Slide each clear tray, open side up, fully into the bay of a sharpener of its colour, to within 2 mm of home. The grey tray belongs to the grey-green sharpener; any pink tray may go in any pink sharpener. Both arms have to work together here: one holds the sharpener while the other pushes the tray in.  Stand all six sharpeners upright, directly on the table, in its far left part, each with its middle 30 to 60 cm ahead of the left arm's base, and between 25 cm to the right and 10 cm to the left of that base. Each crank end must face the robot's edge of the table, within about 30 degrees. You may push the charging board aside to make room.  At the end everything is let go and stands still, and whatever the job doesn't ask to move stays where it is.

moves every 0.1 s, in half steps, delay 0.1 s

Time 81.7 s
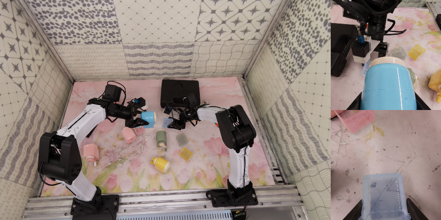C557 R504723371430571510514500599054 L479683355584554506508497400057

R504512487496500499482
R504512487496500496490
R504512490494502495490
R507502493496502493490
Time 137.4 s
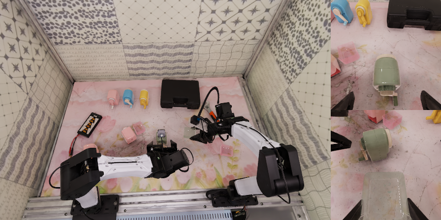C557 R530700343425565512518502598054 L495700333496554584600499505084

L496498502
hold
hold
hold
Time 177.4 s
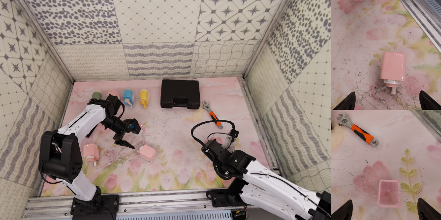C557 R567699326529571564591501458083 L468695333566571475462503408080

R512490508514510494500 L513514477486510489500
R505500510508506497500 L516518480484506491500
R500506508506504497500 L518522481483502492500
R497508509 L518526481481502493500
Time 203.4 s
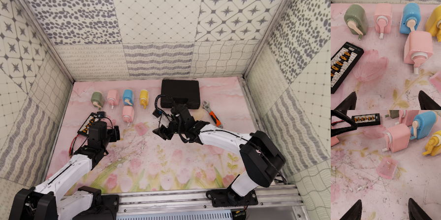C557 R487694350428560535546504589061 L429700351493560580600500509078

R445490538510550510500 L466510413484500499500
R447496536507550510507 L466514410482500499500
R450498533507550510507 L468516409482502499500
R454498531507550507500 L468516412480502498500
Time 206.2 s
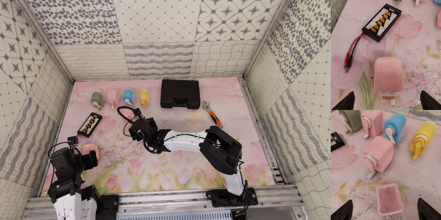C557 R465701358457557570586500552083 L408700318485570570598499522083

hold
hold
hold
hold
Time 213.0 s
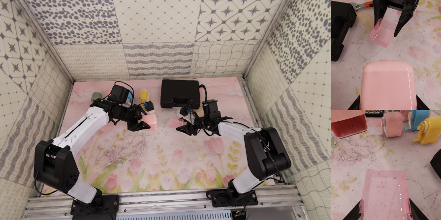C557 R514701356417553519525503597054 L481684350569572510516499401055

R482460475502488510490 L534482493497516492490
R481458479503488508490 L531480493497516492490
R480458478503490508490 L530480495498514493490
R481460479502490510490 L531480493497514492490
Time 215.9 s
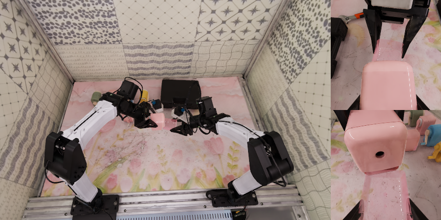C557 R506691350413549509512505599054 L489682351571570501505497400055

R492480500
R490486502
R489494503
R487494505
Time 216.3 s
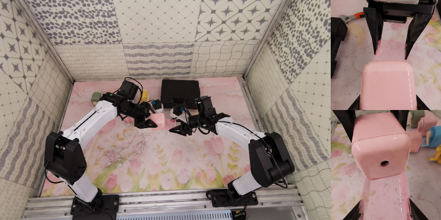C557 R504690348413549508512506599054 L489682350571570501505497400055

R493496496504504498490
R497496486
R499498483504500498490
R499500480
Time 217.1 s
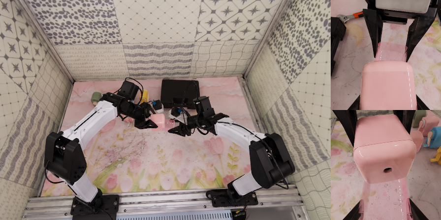C557 R503689348414551506509503600054 L489682350571570500504496400055

R484500496500466500490
R487500493501474501490
R488502492501482501490
R487502496499488501490
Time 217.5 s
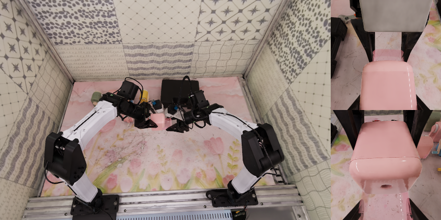C557 R500689349415552495495502600054 L489682350571570501505497400055

R486502500497492500490
R482502502497494500490
R483504501
R486502500
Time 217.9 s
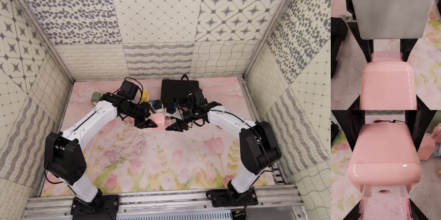C557 R499689350415552493493502600054 L489682350571571502505498400055

R487502499
R492502500
R492502500
R492502500
R492502500
R494502500
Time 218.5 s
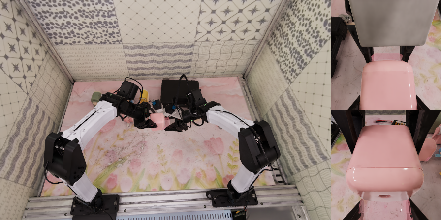C557 R498689350415552492492502600054 L489682350571571502505498400055

hold
hold
hold
hold
R499500499499500499514
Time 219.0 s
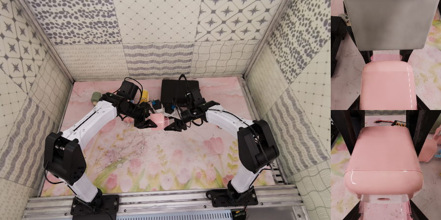C557 R497689350415552492491502600054 L489682350571571502505497400055

R499500499499500499506
R503500500499500499514
R511506500499502499507
R537510502498502496506
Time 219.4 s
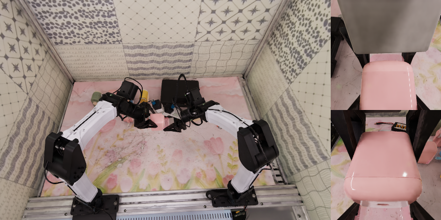C557 R497688350415551491490502600066 L489682350571570501505497400055

R561512502
R576516501
R582516498
R559514487500498497480
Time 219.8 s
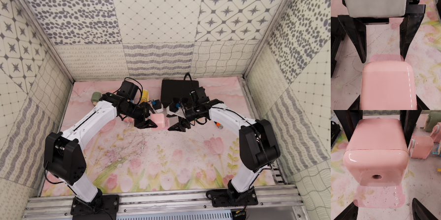C557 R503689352415551492492503600069 L489682350571570501505497400055

R538510480500496497480
R516508477500496497462
R505504480500498497473
R487504482500498497486
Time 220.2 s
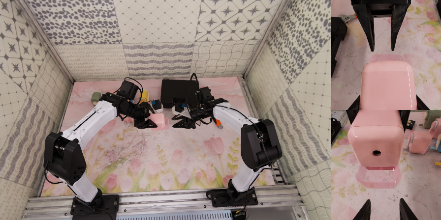C557 R508690352415551492492502600030 L489682350571570501505497400055

R470502483
R457502484
R453504492
R460508498501506496500
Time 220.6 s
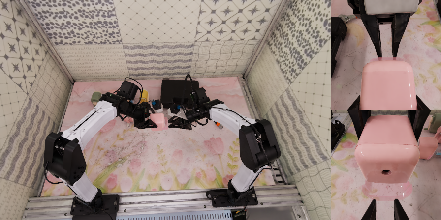C557 R502689349414550488488503599023 L489682350571570501505497400055

R468510505501508493500
R476512508503508494500
R476510505503506497500 L506498500
R480508503 L508496500
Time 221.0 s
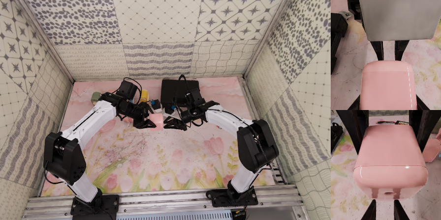C557 R497689349415552490491505599023 L487682351570572502507496400055

R482506502 L511494500501504496490
R506504503507498501500 L513492498500506494490
R527504503507498501500 L514492497500506494490
R550504503507498501500 L514492497500504494490
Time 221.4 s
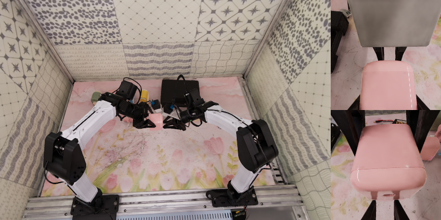C557 R497690350415552491492505600023 L487683351569572502507497400055

R564502502506498500500 L513492498500504494490
R566502497 L502498504
R558502488 L488504510
R549498486501496499507 L483512512499494507490
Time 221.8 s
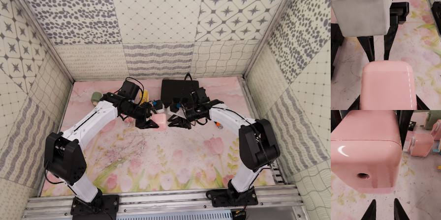C557 R504690352415552492492504600023 L491680349573568499501497400055

R543496483503496500507 L485514510497494509490
R539494485 L486514509497494509490
R535494486 L486514506497494509490
R532492486 L489514500499496507490
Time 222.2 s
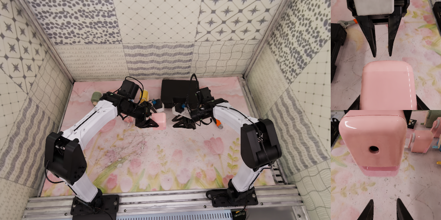C557 R508691352415551490491504600030 L491680350573568500502497400055

R532492489 L492510500
R532492489 L496508499
R528490491 L497506497
R521490489 L498506496
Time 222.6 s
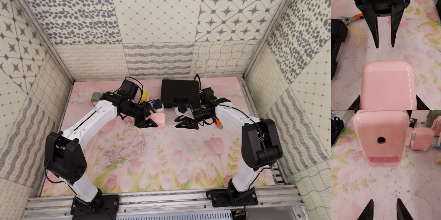C557 R512691351415551490491504599030 L490681351571570501504498400055

R515488490 L498504496
R513488493 L498504496
R513488493 L500502497
R513488493
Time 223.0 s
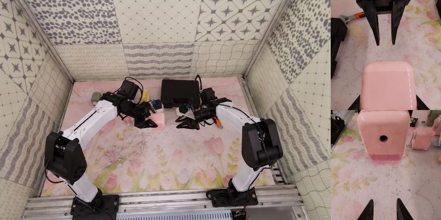C557 R512691351415551489490504599030 L489681350571570501504497400055

R511490494
R507496496
R504504496
R503508497
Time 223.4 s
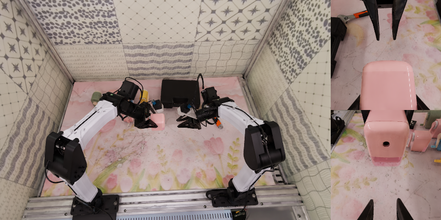C557 R513688351415551491490501600030 L489682350571571501504497400055

R503508497
R501508499
R501508499
R501506501
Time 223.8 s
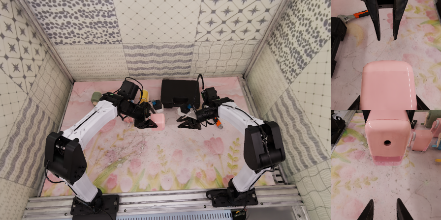C557 R514689350415551490490502599030 L489682350571571501504497400055

R501504501
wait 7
L490504510500486500490
L478510520503472500490
L471518533503458500490
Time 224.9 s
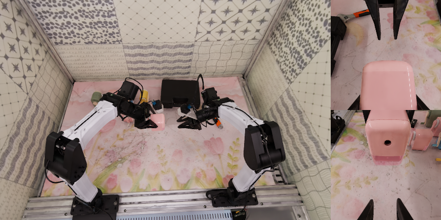C557 R514689350415552491490502600030 L489683350571571501506495400055

L470512546507448498490
L476508557511442497490
L478508562513440495490
L481508564514440497490
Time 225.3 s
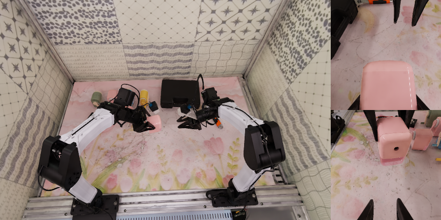C557 R514689350415552491490502600030 L485689352568572512524493403055

L484506564515440495490
L485502566515438495490
L482500566517438494490
L482506566517436497490
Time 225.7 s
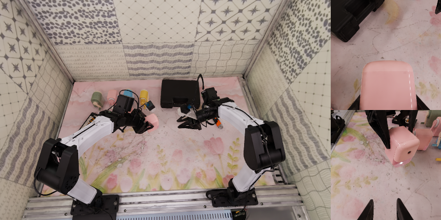C557 R514689350415552491490502600030 L480697357560573532553493415055

L479512569516436498490
L477510569516434498490
L474510572517434497490
L471518569516434498490
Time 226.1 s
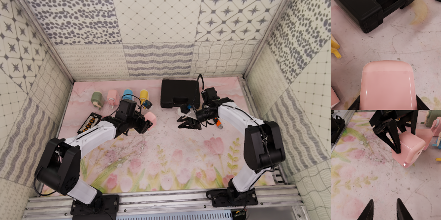C557 R514689350415552491490502600030 L478701362550573546572495430055

L469524565513434498490
L472518567514434500490
L472510570517434497490
L472506570518434498490
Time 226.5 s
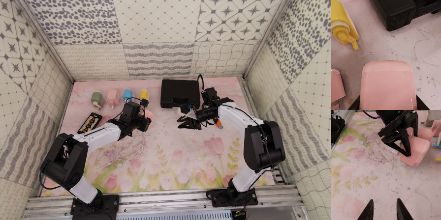C557 R514689350415552491490502600030 L474707368533573560589497455055

L472504570518436498490
L475498567520440497490
L478494564521446498490
L480496556521452498490
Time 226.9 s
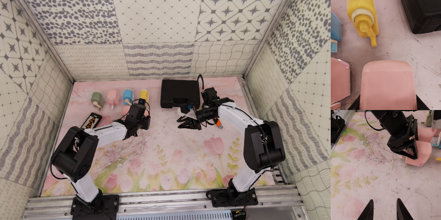C557 R514689350415552490490503600030 L470714374515573566598498480055

L483500550520458499490
L484510534516468501490
L487518523513478501490
L488522516510484504490
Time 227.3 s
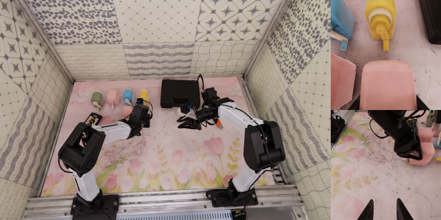C557 R514689350415552490490503600030 L468716378505571571600498495055

L489528512507488504490
L490524507503492506490
L492522506500496508490
L492524503497496509527
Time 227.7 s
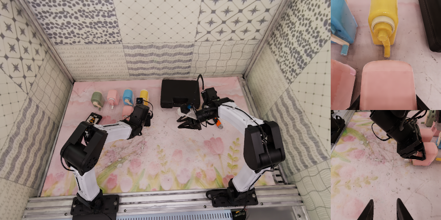C557 R514689350415552490490503600030 L468716380505568574600496497055

L492524503497496509527
L492522503499496507520
L493514504499496507500
L493510504500496506500
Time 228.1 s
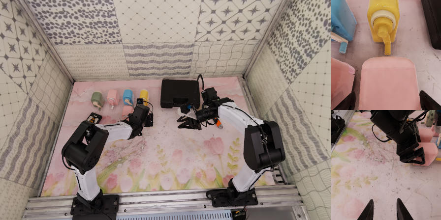C557 R514689350415552490490503600030 L468718379504569573600497497080

L493510504500496506500
L493508504500496506500
L495502506503496506500
L493488504506496503500
